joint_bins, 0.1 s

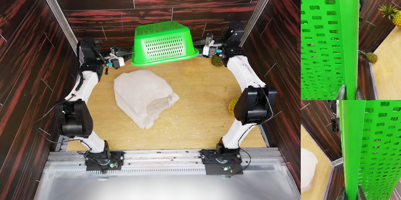R joints 1 101 93 8 -86 -63, 406 -128 398, 5 100 -2, 46 -1 89, 11. L joints -1 92 76 17 79 62, 383 132 376, 16 -99 -1, -45 -6 -89, 12. Camera -179 42 884, 52 2 -85, -1 -100 -3

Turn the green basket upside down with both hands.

128 127 126 132 128 118 0 128 130 130 125 128 143 0
